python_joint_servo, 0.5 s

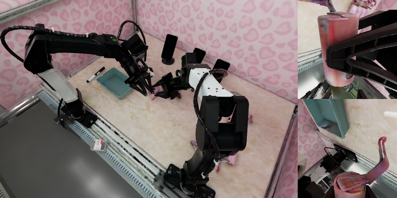R joints 33 96 73 -48 -50 54, 232 -6 162, -24 76 -61, -31 -65 -69, 31. L joints -36 83 63 -40 55 -67, 183 3 201, -25 -83 -50, 40 -55 73, 28. Camera -169 -224 733, 49 31 -81, 53 -84 0
right.servo_j([0.571, 1.670, 1.269, -0.835, -0.874, 0.936])
right.gripper.move(0.031)
left.servo_j([-0.633, 1.446, 1.102, -0.704, 0.960, -1.177])
left.gripper.move(0.028)

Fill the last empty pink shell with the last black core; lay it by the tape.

right.servo_j([0.377, 1.715, 1.354, -1.081, -0.956, 0.873])
right.gripper.move(0.000)
left.servo_j([-0.513, 1.329, 1.130, -0.997, 0.906, -0.944])
left.gripper.move(0.029)
